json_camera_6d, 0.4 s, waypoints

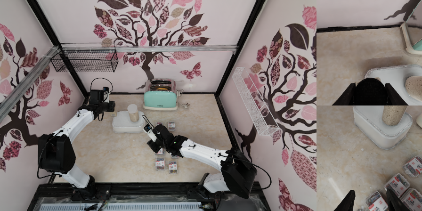R -39 204 821, -53 12 84, 63 -60 49, 50. L -311 -4 919, 6 -11 99, 100 7 -5, 43. Camera 899, -1 -64 -77
{"right": {"position": [-0.039, 0.204, 0.821], "rotation": [-0.564, -0.791, -0.238, 0.635, -0.599, 0.488], "gripper": 0.050}, "left": {"position": [-0.311, -0.004, 0.919], "rotation": [0.066, -0.991, -0.119, 0.996, 0.072, -0.053], "gripper": 0.043}}

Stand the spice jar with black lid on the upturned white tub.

{"right": {"position": [-0.040, 0.204, 0.821], "rotation": [-0.565, -0.790, -0.238, 0.633, -0.600, 0.488], "gripper": 0.050}, "left": {"position": [-0.261, 0.022, 0.924], "rotation": [0.129, -0.973, -0.189, 0.978, 0.157, -0.137], "gripper": 0.031}}
